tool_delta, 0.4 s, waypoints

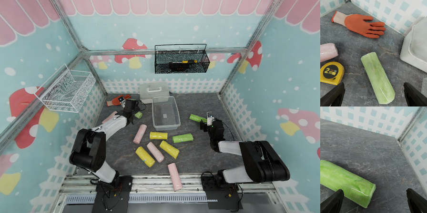R 361 709 436, 18 37 91, 95 -29 -7, 94. L -228 670 507, -26 63 73, 83 -23 50, 87. Camera 797, 0 78 62, 100 0 0

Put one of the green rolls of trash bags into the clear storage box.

L471528517546468480495
